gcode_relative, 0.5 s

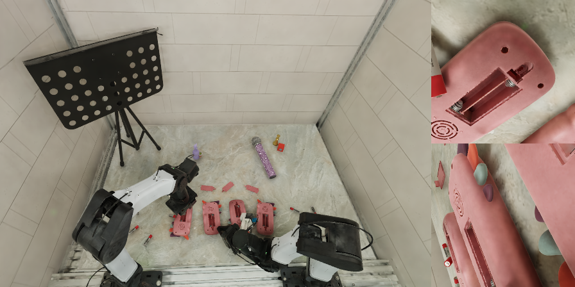R 171 0 32, 59 61 -53, -37 -38 -85, 0. L 237 134 73, -4 -13 -99, 70 -71 7, 23. Camera -106 53 902, 63 -4 -78, -3 -100 3

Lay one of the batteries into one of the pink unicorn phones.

T2 G91 G1 X9.9 Y42.4 Z1.1 A-3.3 B4.8 C11.9 S23.0
